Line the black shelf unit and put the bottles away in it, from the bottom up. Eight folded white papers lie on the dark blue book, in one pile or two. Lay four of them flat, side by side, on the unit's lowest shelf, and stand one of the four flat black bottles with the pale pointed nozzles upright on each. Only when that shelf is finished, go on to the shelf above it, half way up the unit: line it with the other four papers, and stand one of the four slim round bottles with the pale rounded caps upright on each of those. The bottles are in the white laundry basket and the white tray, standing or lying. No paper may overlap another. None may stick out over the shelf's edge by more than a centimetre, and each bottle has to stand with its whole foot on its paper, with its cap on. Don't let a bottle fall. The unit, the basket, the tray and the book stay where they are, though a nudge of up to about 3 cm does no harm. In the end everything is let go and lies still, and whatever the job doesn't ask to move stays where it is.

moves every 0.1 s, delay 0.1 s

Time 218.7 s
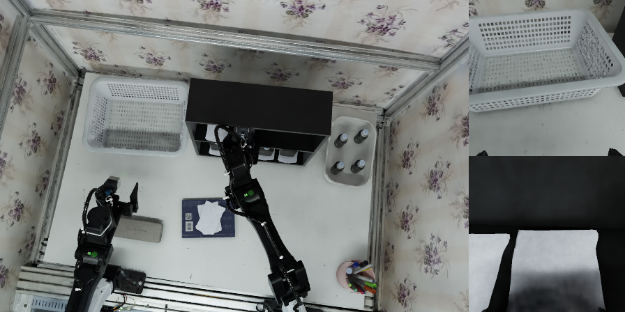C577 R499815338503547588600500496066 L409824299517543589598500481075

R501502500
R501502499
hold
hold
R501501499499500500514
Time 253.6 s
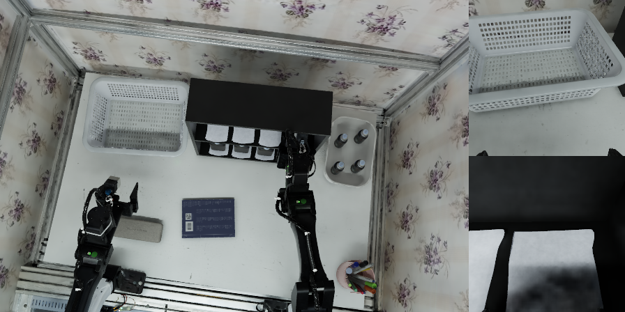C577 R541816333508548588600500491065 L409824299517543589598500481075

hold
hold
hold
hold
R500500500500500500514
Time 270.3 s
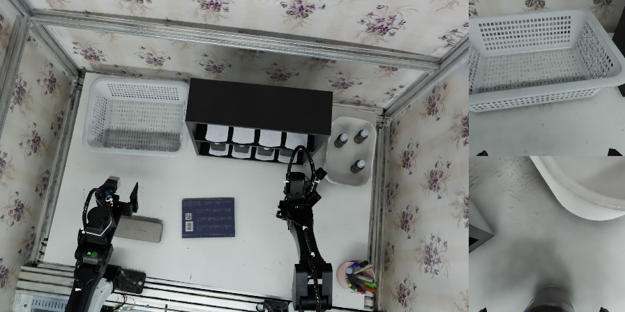C577 R557863304538579548576503435069 L409824299517543589598500481075

R504477510523502483500
R504477509523502484500
R505479508522502484500
R505482506521503484500
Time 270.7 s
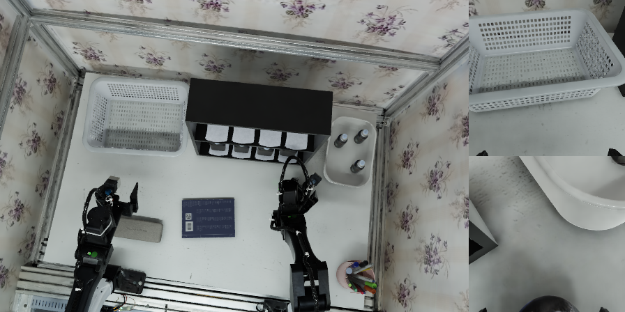C577 R558864305547566559576503435069 L409824299517543589598500481075

R504482506520503485500
R503485504519502485500
R503487502518502486500
R503487501518502486500
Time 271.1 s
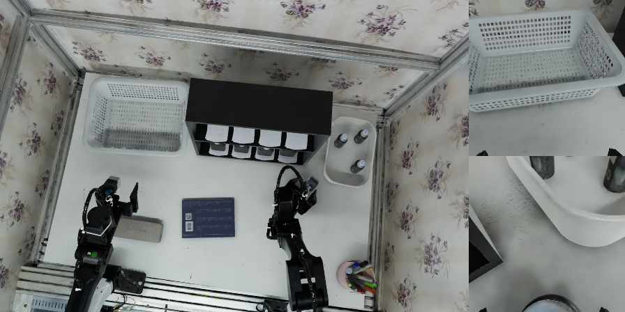C577 R558863306554550567576503436069 L409824299517543589598500481075

R502487501516502487500
R502489499513502489500
R502490498510502490500
R502490497508502493500
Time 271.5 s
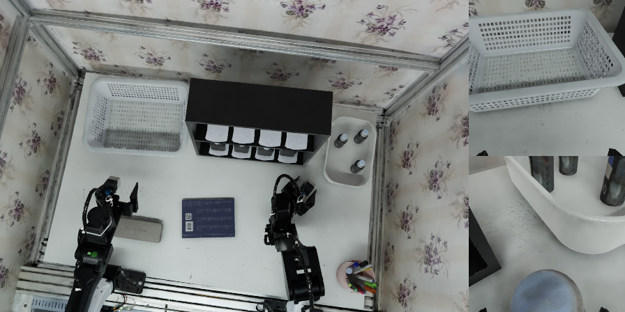C577 R558864306559537572577502436069 L409824299517543589598500481075

R501493496507502492500
R500497494507501491500
R500499494506501492500
R500496494507501493500
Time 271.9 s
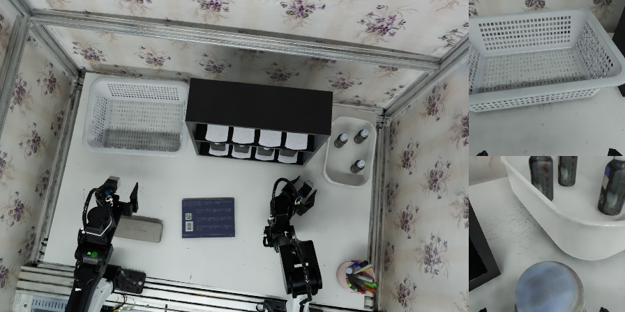C577 R559864306561531573577500436069 L409824299517543589598500481075

R501489497509502493500
R500488497508502495500
R500491496506501496500
R500491495504501497500
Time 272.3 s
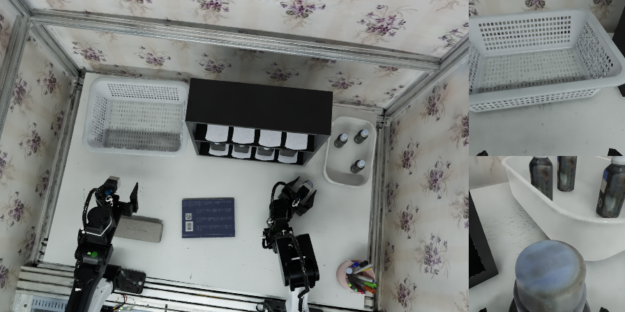C577 R559865306562525574577499436069 L409824299517543589598500481075

R500494495503501498500
R500496494
R500497495
R500498497
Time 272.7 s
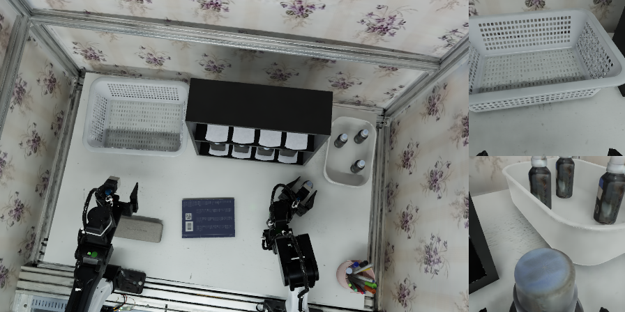C577 R559863305563522575576500435069 L409824299517543589598500481075

R500498499
hold
hold
hold
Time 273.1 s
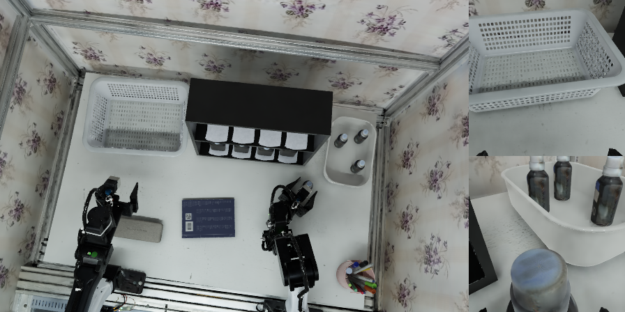C577 R559862305564521574576500435069 L409824299517543589598500481075

hold
R500501500500500500495
R500501500500500500495
R500501500500500500491
R500501500500500500491
R500501500500500500491
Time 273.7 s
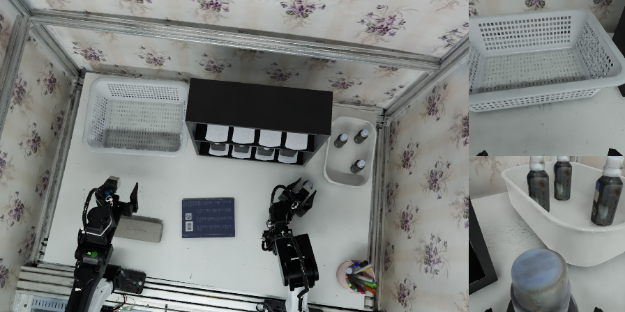C577 R559862305564521574576500435060 L409824299517543589598500481075

R500501500500500500491
R500501500500500500491
R500501500500500500491
R500500500500500500491
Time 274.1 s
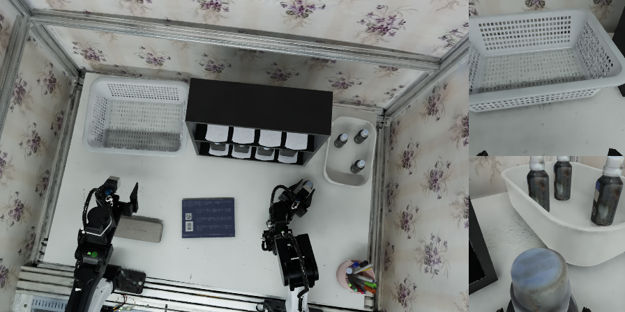C577 R559863305564521574576500435046 L409824299517543589598500481075

R500500500500500500491
R500500500500500500491
R500500500500500500491
R500500500500500500491
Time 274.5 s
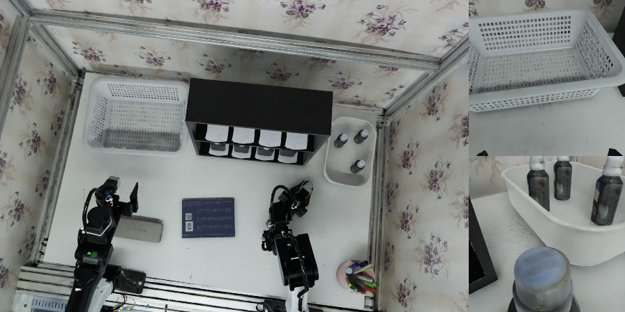C577 R559863305564521574576500435034 L409824299517543589598500481075

R500500500500500500491
R500500500500500500495
R500500500500500500495
R500492499498500500495
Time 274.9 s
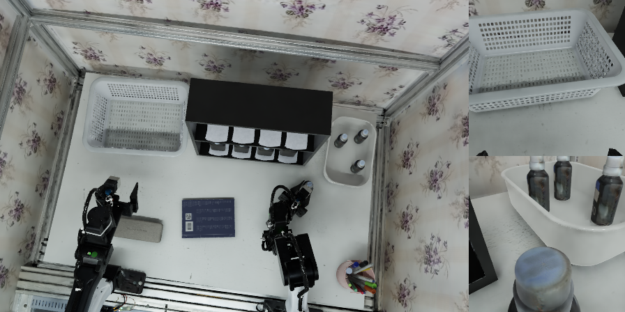C577 R559863305564521574576500435033 L409824299517543589598500481075

R499484499497500500506
R493473500497497500500
R488464502499494500500
R480461505501493501500
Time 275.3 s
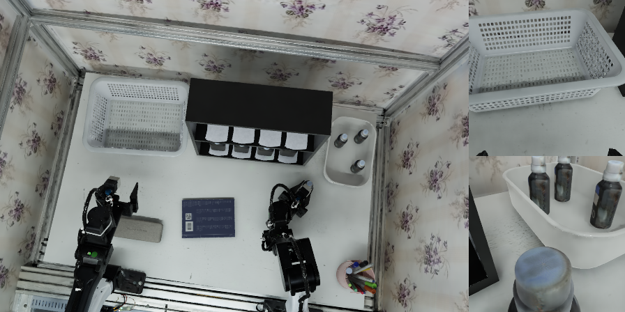C577 R558859305563522574577498436034 L409824299517543589598500481075

R474465507501492500500
R470468509500492500500
R468466511501492500500
R468463511502493501500
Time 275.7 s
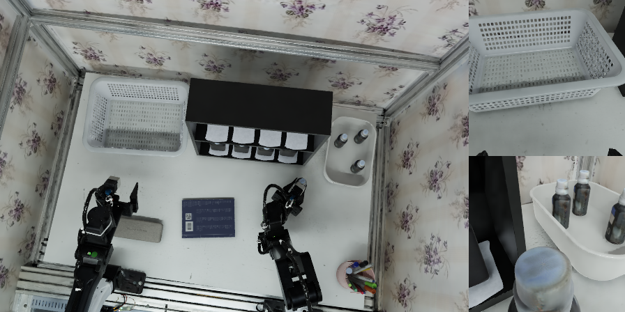C577 R550850306557521579581498442034 L409824299517543589598500481075

R468462509502494501500
R468464507502494501500
R468465506501494500500
R469465506501495501500
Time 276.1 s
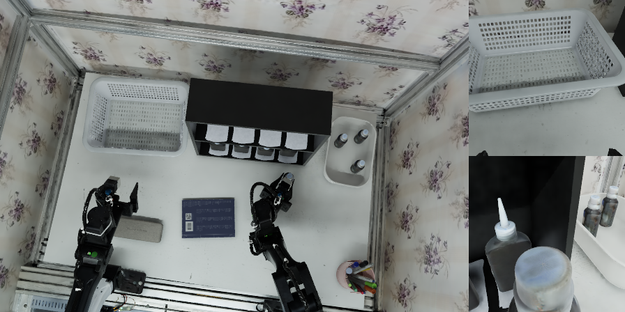C577 R538842308549521584586498450034 L409824299517543589598500481075

R469464506502495501500
R469463505502495501500
R470462504502495502500
R469461504502495502500
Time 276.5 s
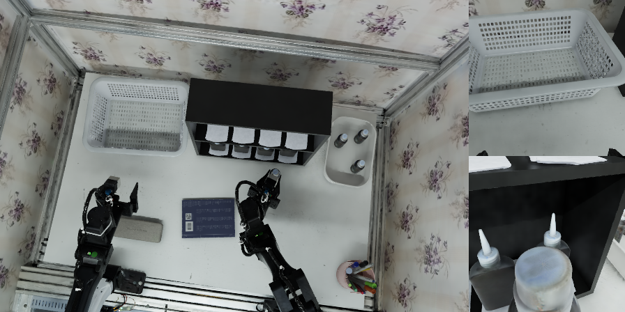C577 R526835310543521588590497457034 L409824299517543589598500481075

R469460504503495502500
R469461504503495502500
R470462504502495502500
R470463504502495502500
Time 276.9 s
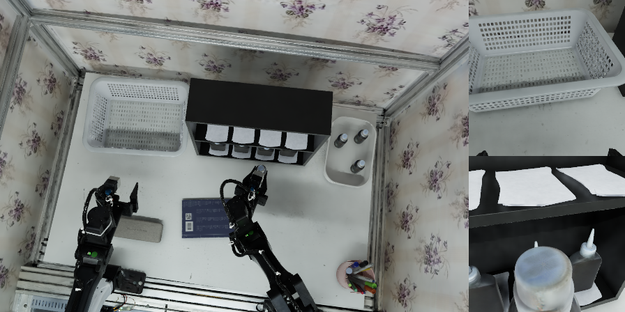C577 R514828312536521591593497464034 L409824299517543589598500481075

R469464504502494502500
R468469504500494501500
R467473505499493501500
R466475506499493501500
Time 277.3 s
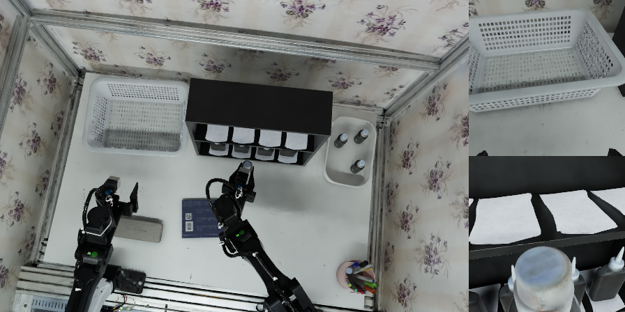C577 R503819313529520594596498471034 L409824299517543589598500481075

R465478506498492500500
R464479506497492500500
R463476506498491500500
R464475505499491501500
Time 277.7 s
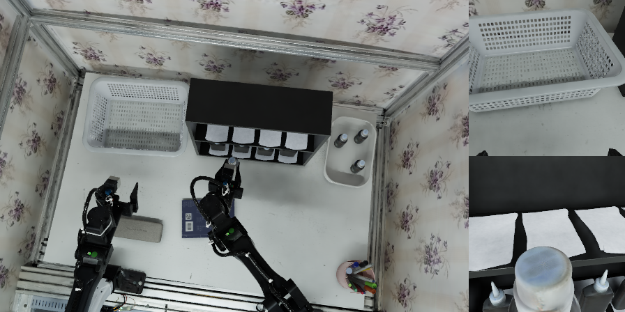C577 R492812314522520595598498478034 L409824299517543589598500481075

R465476504499491501500
R469479506499491501500
R473481508499490501500
R484487509499493500500
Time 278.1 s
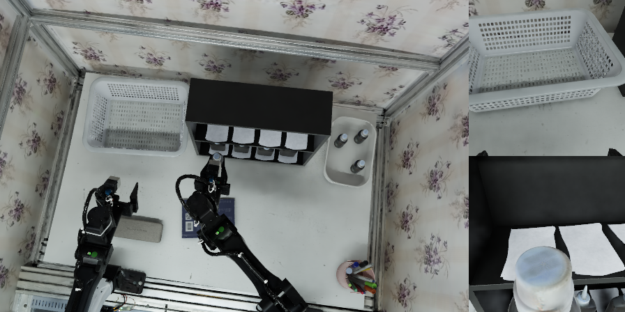C577 R481806316514520597599500486034 L409824299517543589598500481075

R492492510499495500500
R498495510499497500500
R500495511
R501493511
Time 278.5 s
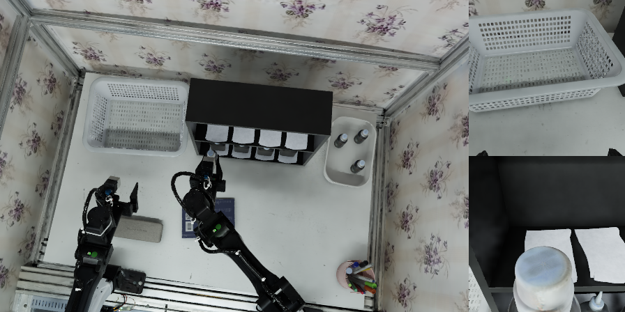C577 R477806317510521597599499490034 L409824299517543589598500481075

R503491510
R503490507
R501489505
R500489504
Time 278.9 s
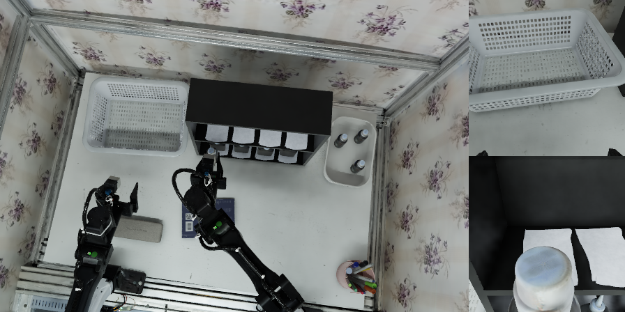C577 R478807319510522597600498490034 L409824299517543589598500481075

R500489504
R500489504
R501490503
R501495502
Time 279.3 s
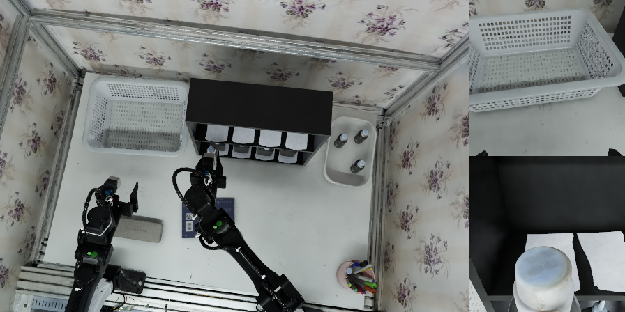C577 R478805320509521597600499491034 L409824299517543589598500481075

hold
hold
hold
R500498500
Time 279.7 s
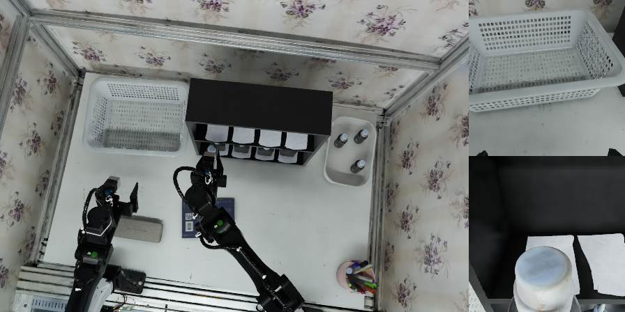C577 R478805320508521597600499492034 L409824299517543589598500481075

R500498500
R500498500
hold
hold
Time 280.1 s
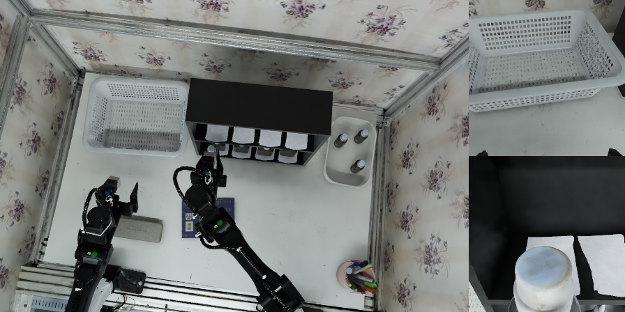C577 R478804320508521597600500492034 L409824299517543589598500481075

R501499505
R501499511
R502501521499500499500
R503507527
R504510530498499498500
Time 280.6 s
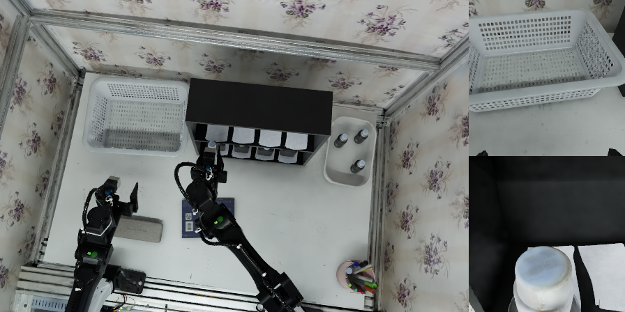C577 R478802325509520598600501491034 L409824299517543589598500481075

R503510528498499498500
R500507521
R499504517
R499503514
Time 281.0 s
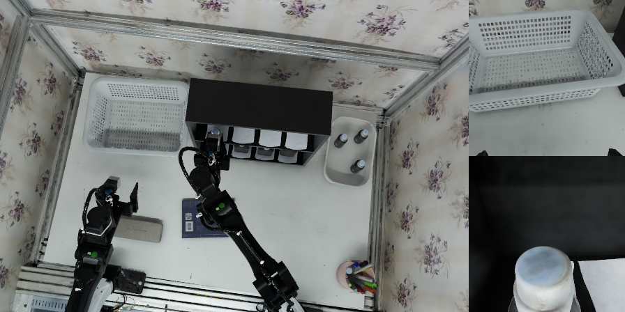C577 R480804333510521597599500490034 L409824299517543589598500481075

R499504514
R499506512499500499500
R500508511
R499510509
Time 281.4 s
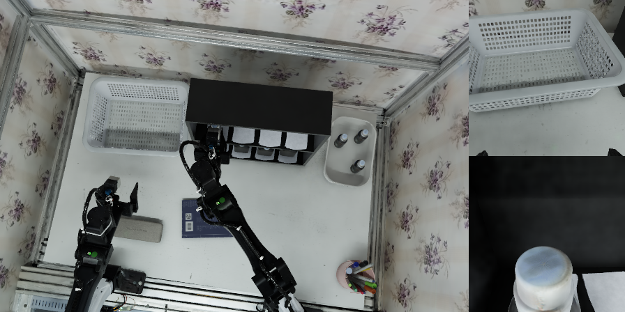C577 R480803337509520598600500490034 L409824299517543589598500481075

R499511508
R500512508
R500510506
R499508505
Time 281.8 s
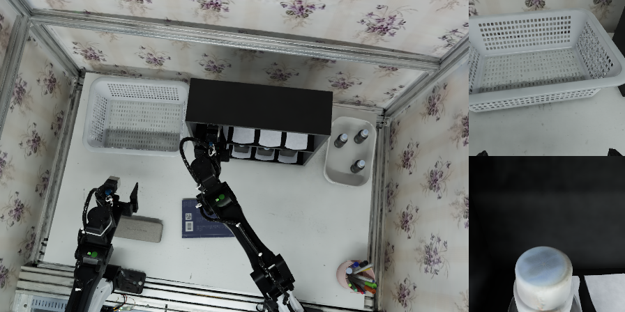C577 R480805340510521597600499490034 L409824299517543589598500481075

R498504503
R498503502
R498503502
R498504502
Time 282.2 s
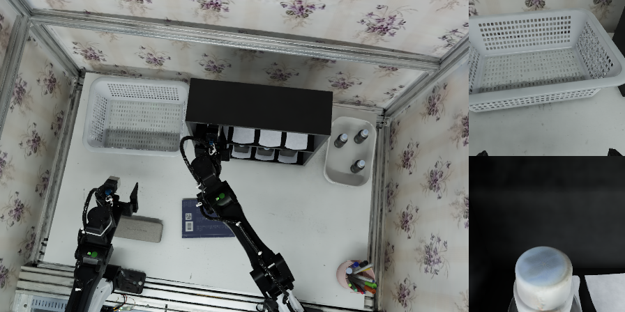C577 R480805340510521597599499490034 L409824299517543589598500481075

R498503502
R499502501
hold
R500498500
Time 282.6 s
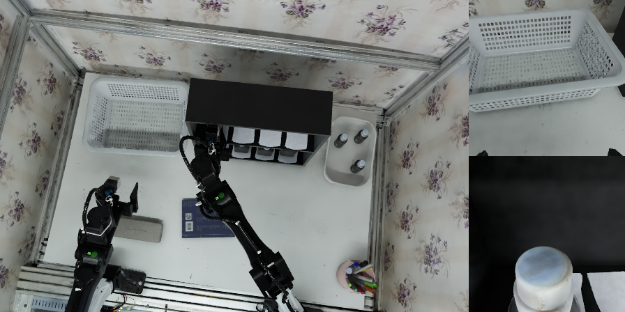C577 R480807341510522597600498490034 L409824299517543589598500481075

R500498500
R500498500
hold
hold
hold
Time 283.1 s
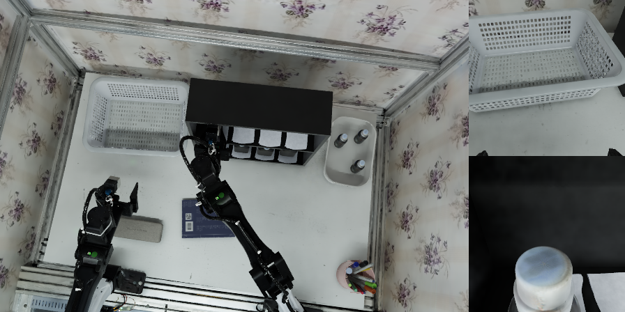C577 R480806341510521597600499491034 L409824299517543589598500481075

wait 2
R500503500501500501500
R501506500
R500507499
R501508499
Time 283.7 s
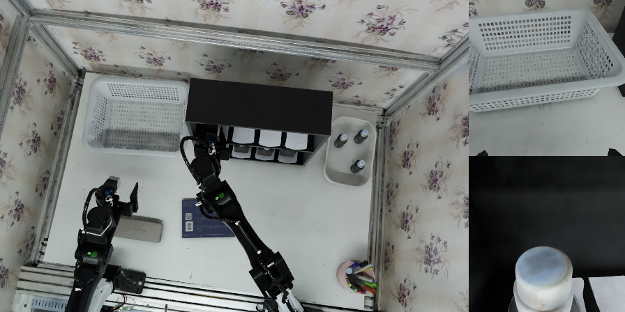C577 R480806341509520598600500491034 L409824299517543589598500481075

R501507499
R501506499
R501507499498500499536
R501507499498500499536
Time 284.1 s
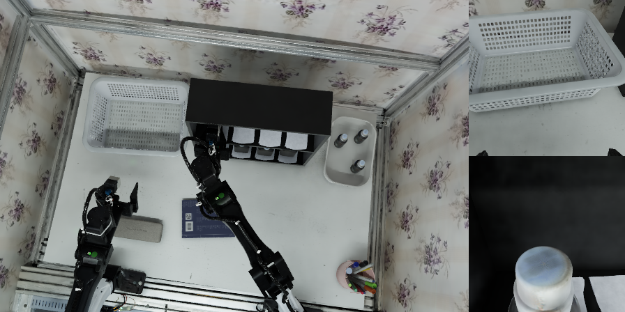C577 R480806341509519598600501491041 L409824299517543589598500481075

R501507498498500499521
R501506499
R501504499
hold
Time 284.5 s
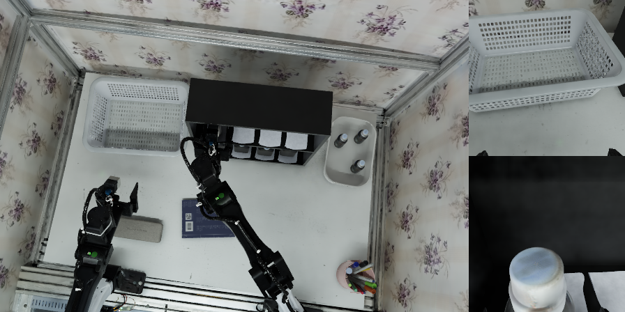C577 R480808341509520598600500491069 L409824299517543589598500481075

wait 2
R498493491501500500500
R495485483502499501500
R495482475503500502500
R495470469505500503500
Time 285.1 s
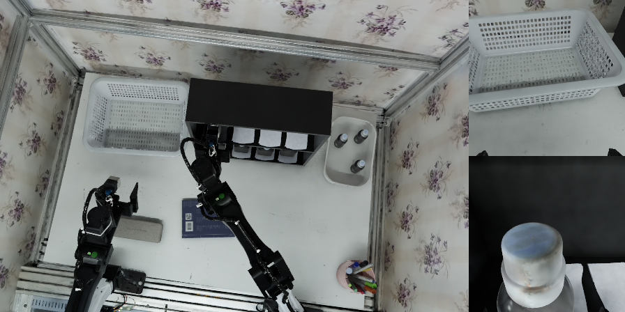C577 R480811339510523597600498491069 L409824299517543589598500481075

R500470461503503504500
R506475456500505505500
R510484462498506504500
R524494471496508504500
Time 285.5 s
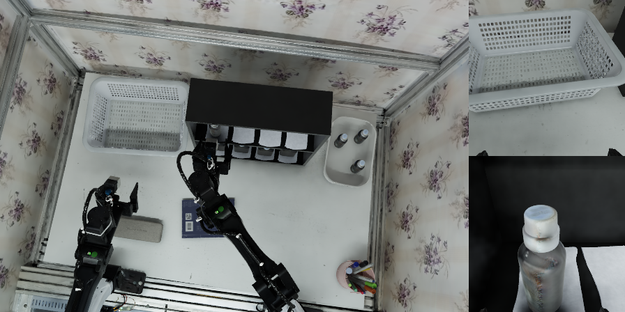C577 R479806329509523597600499491069 L409824299517543589598500481075

R535503480494510505500
R545509483493512505500
R536504488495510504500
R537502487496509504500
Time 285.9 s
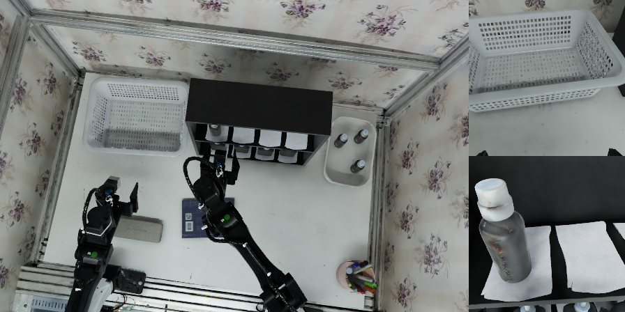C577 R487809323514530594599501485069 L409824299517543589598500481075

R537503484496508505500
R539506482495508505500
R540505482495508506500
R541506484495508506500
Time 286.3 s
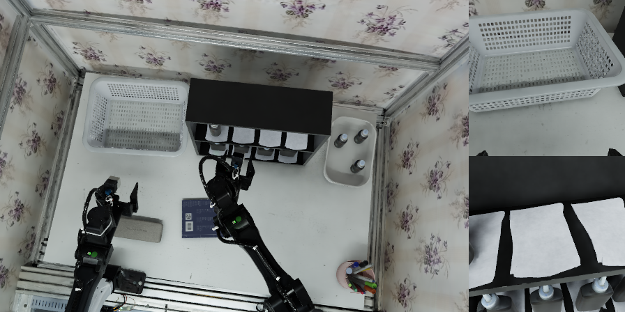C577 R499813320522536591597502476069 L409824299517543589598500481075

R540508483494508506500
R539509483494508506495
R539510483494507506495
R538511484494507506500
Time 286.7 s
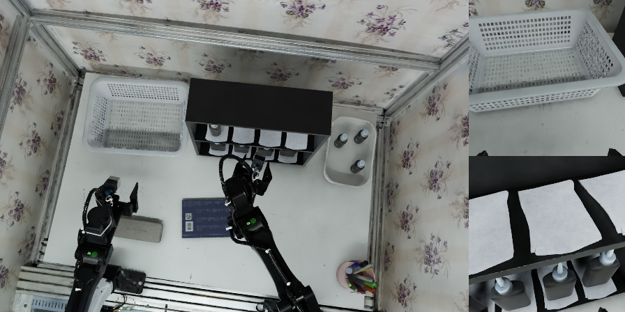C577 R513817316528543586594505467066 L409824299517543589598500481075

R538511484494507505500
R538510485494507505500
R537510485494507505500
R538510486494507505495
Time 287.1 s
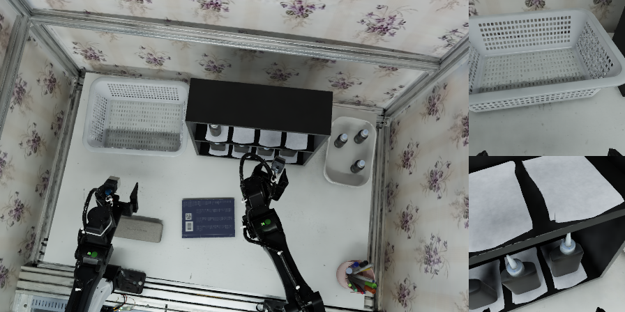C577 R527822313533551580591505458064 L409824299517543589598500481075

R538511486494507505495
R536511486494507505495
R536512486494507505494
R536512487494507505495
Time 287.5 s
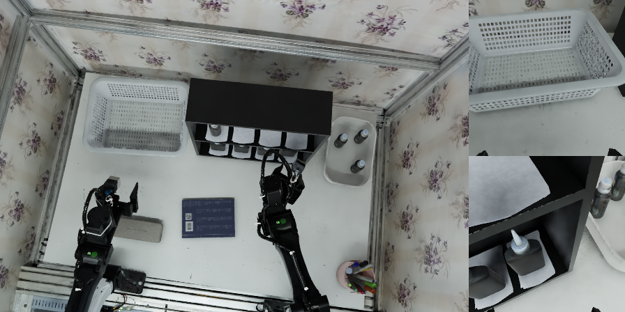C577 R541827310538557572586506450058 L409824299517543589598500481075

R536512487494507505500
R536513491494507505500
R536514494494508505500
R535516497493508505500
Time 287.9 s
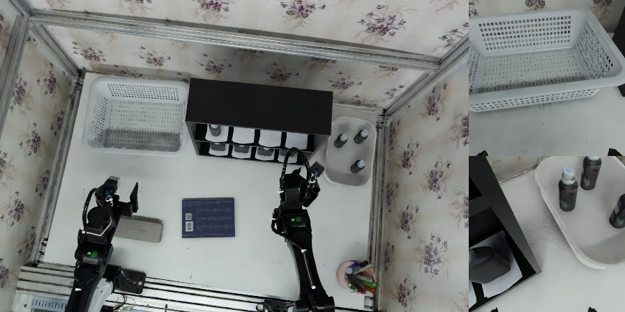C577 R554831308542563565581506442054 L409824299517543589598500481075

R536518500493508505495
R536517504493508505495
R536513506494508504495
R536511508495508504500
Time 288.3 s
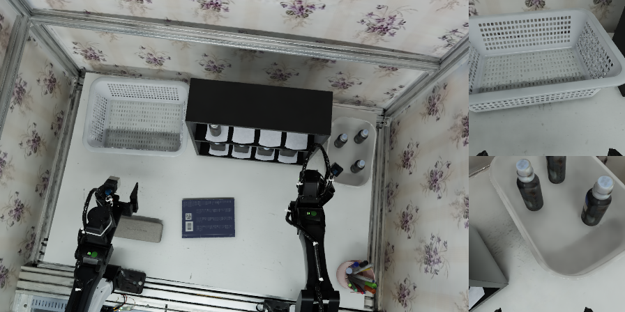C577 R568837308545570556574505433050 L409824299517543589598500481075

R535513509495508504500
R535515510494508504500
R534517511494508504500
R530516511495507503500
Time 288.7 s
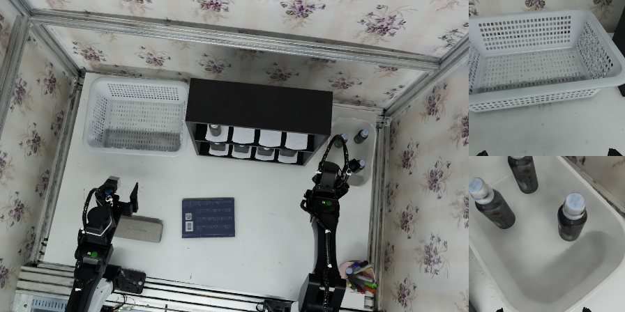C577 R581842311548574548567504426048 L409824299517543589598500481075

R522513508496506503500
R517511507496505502500
R514508507497504502500
R512507507497504502500
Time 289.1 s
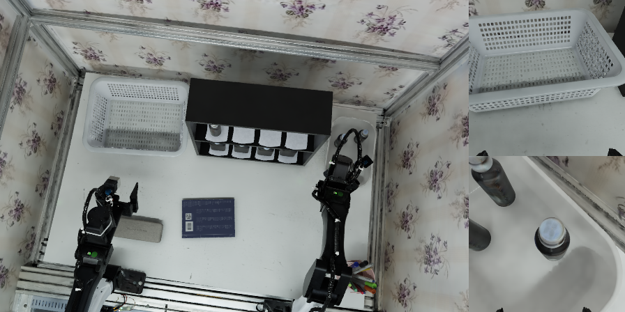C577 R590846314550576542562503421048 L409824299517543589598500481075

R512507505497504502500
R510507504497504502500
R509507503497503501500
R507506502497503501500
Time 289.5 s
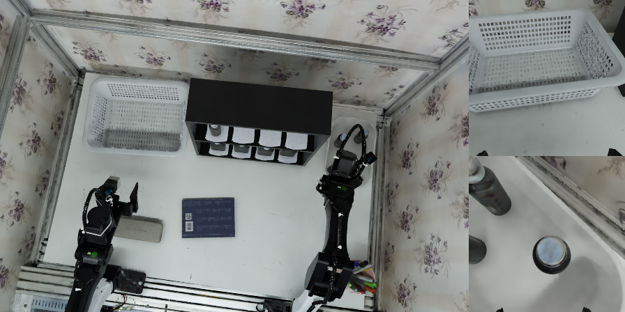C577 R593847316550577539559502420048 L409824299517543589598500481075

R507506502497503501500
R507505502498503501500
R506505502498503501500
R504504501498502501500
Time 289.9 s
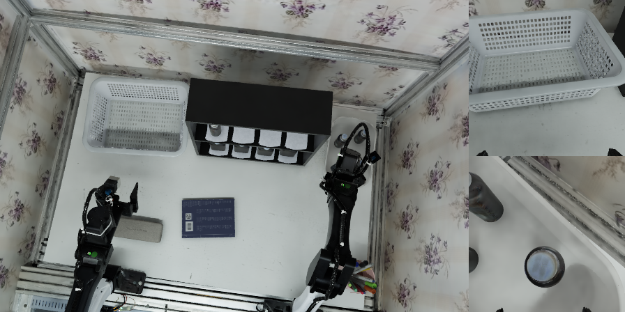C577 R596849317550578537557502418048 L409824299517543589598500481075

R502503501
R501503500
R500502500
R500502501
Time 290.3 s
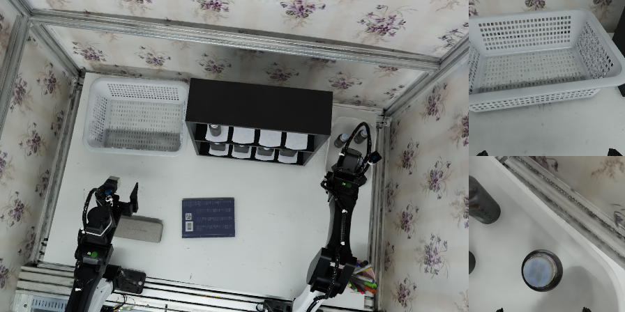C577 R597849317550578536557502418048 L409824299517543589598500481075

R500502501
R500502500
R500502499
hold
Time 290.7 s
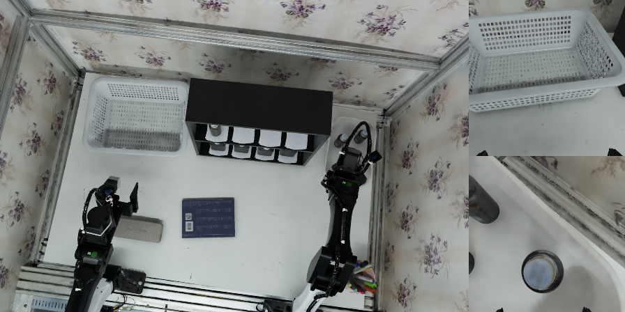C577 R597850317550579535556501417048 L409824299517543589598500481075

hold
hold
R503501506502500499506
R506503512504500498506
R510511513503500498510
